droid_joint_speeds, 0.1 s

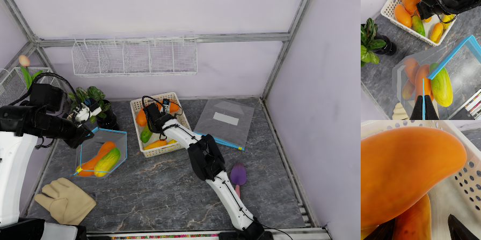R joints 37 147 127 -35 30 39, 546 3 56, 72 -9 -69, -19 -98 -6, 74. L joints -6 81 106 -87 13 33, 281 236 318, 41 -28 -87, -66 -74 -7, 1. Camera -121 -60 875, 63 -1 -77, -3 -100 -1

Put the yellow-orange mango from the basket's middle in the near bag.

[0.00, -0.06, -0.10, 0.07, -0.02, -0.01, 0.26, 0.00, 0.00, 0.00, 0.00, 0.00, 0.00, 1.00]
